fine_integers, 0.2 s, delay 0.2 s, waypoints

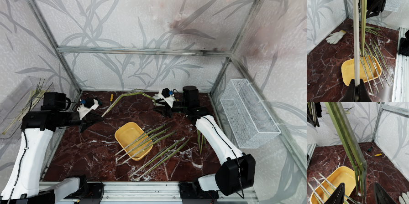R 336 -69 332, 28 91 -29, 96 -28 6, 44. L 241 185 351, 37 -79 -50, -91 -42 0, 6. Camera -109 -39 895, 64 -2 -77, 0 -100 3
33610,-6896,33204,-16443,-12938,-12802,4427,24095,18469,35084,19667,-12549,11413,630

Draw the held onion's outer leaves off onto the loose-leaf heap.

34038,-6560,32738,-16545,-12837,-12811,456,24073,18468,35070,19712,-12486,11330,328
